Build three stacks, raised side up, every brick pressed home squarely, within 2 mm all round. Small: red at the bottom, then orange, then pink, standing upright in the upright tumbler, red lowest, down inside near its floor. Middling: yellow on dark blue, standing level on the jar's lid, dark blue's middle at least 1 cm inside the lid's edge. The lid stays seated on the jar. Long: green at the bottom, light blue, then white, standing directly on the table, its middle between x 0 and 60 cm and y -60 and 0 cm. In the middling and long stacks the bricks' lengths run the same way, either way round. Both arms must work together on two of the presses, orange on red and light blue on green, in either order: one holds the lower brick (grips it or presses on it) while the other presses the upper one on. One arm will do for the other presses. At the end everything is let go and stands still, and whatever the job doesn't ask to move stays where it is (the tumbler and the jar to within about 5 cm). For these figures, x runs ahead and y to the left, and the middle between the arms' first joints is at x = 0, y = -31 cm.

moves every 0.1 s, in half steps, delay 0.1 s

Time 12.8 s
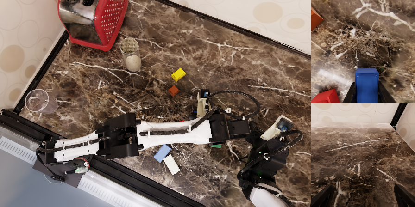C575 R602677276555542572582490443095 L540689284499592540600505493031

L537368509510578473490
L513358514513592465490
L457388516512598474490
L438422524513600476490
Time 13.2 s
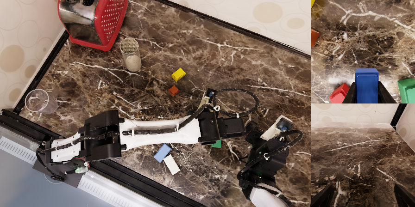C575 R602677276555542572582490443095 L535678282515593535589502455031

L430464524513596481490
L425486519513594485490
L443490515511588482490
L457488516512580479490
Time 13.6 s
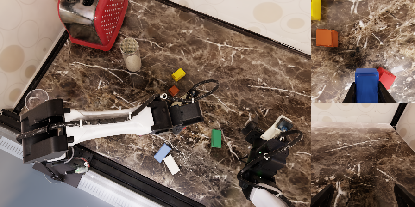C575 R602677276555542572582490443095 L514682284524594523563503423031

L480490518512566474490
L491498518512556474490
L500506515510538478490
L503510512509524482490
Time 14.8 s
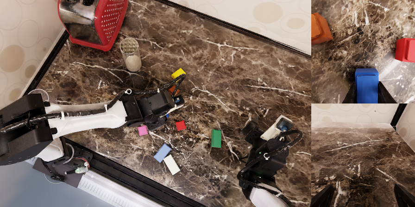C575 R602677276555542572582490443095 L506689286535592515536501407031

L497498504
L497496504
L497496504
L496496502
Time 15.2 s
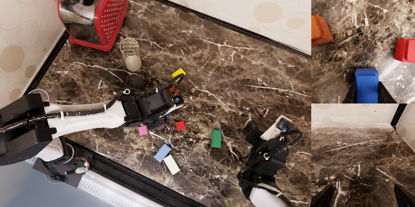C575 R602677276555542572582490443095 L506689286537592514535501406031

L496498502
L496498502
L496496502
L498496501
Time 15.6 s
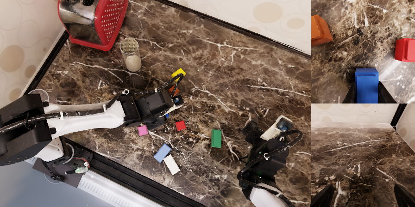C575 R602677276555542572582490443095 L506689286538591515535501406031

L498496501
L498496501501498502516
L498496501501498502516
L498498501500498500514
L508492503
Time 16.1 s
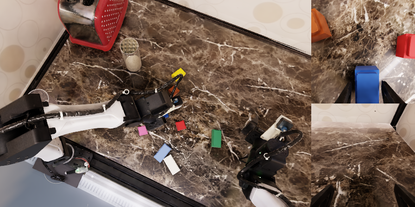C575 R602677276555542572582490443095 L504690285535593514535501406045

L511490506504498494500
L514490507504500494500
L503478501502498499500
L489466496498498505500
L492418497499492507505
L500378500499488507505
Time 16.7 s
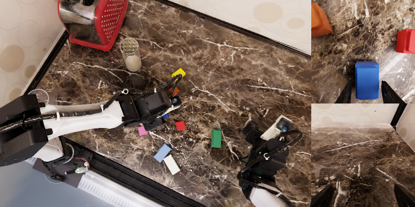C575 R602677276555542572582490443095 L503687285533593513536501407047

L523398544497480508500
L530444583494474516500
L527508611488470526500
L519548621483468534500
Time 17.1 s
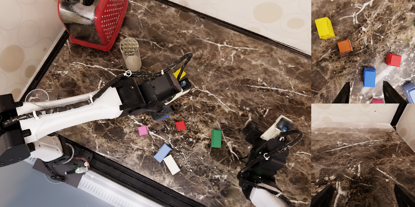C575 R602677276555542572582490443095 L512669297533593518547500412050

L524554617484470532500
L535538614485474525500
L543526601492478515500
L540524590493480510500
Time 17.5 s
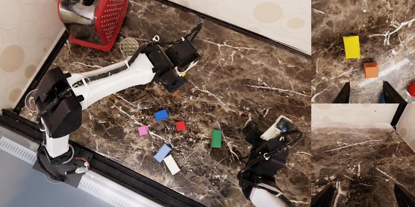C575 R602677276555542572582490443095 L520674319522596517560500420050

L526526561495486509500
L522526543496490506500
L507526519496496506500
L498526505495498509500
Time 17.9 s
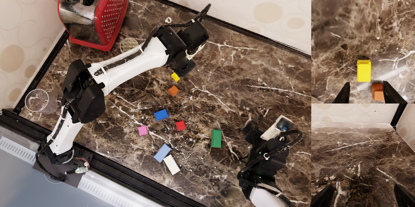C575 R602677276555542572582490443095 L526674329522596519564500423050

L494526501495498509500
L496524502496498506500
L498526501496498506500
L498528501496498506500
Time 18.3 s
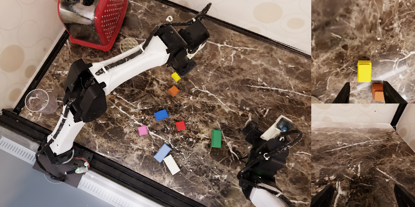C575 R602677276555542572582490443095 L525675328521596518565500424050

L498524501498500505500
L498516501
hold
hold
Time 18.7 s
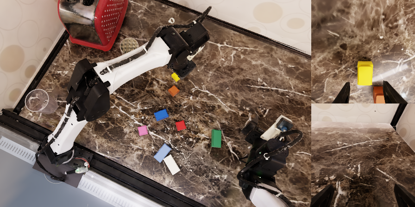C575 R602677276555542572582490443095 L525678328519597517565501424050

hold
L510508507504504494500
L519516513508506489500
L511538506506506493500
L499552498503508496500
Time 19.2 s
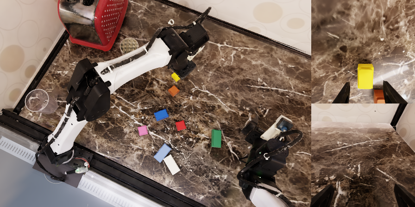C575 R602677276555542572582490443095 L526681329520596518564501424050

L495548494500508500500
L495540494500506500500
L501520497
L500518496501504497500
